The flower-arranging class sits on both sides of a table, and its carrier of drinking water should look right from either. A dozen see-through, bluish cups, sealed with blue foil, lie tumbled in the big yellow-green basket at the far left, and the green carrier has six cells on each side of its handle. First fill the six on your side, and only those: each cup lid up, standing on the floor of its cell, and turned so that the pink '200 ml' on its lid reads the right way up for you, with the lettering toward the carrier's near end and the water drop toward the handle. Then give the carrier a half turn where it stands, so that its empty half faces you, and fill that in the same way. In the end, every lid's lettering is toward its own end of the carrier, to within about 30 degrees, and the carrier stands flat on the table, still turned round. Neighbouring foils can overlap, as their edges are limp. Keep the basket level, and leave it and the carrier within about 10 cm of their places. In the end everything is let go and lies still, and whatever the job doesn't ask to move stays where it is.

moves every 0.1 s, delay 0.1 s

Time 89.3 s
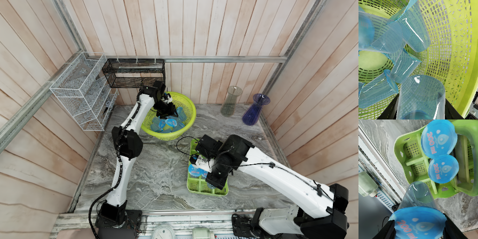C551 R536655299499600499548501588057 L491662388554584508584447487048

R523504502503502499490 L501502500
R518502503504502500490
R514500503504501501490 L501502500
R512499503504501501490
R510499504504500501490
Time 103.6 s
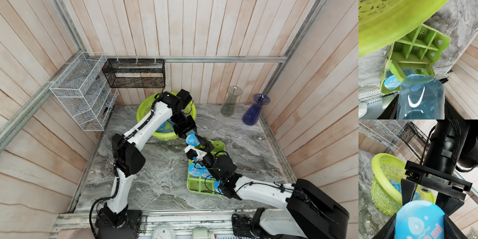C551 R512642341445495583562431537057 L515650348551584484583455532048

R500501500500500499460
R500501500500500499460
L500500500500500500529
L500500500500500500529
L500500500500500500525
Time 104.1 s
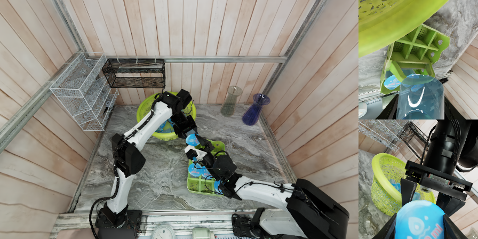C551 R512642341444495583562431538057 L515650348551584484583455532063

hold
R500496500
R501496500
R500496500 L500497504
R500496500 L499494507501500499500
R501496499499501503490 L496490516504500498500
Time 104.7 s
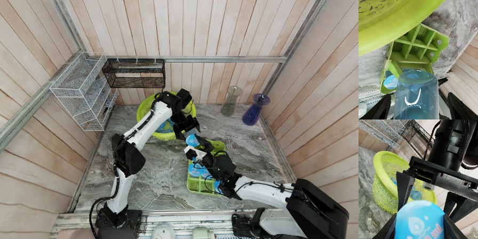C551 R512643341444497583561431538057 L516648348552584485583454532076

R502496499497502504490 L491494522504501499500
R503498497492504506490 L486497530508503501500
R505499495487506509490 L480499535513504503500
R506496492483508512490 L473506531516507508500
R507494490480510515490 L469512530518508512500
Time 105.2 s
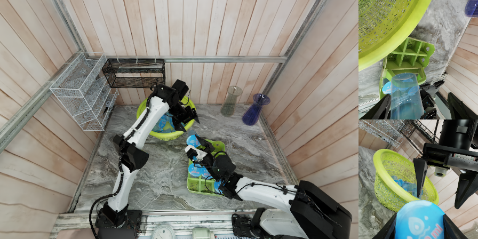C551 R513644340447501585564435541057 L514641357556583495581447523076

R508496490478512515490 L468515531520510515500
R509500488476513515490 L467515534521511516500
R509504486475514514490 L465514535522512517500
R510505484474515513490 L463514536523512518500
R511504482475515513490 L460517537522513519500
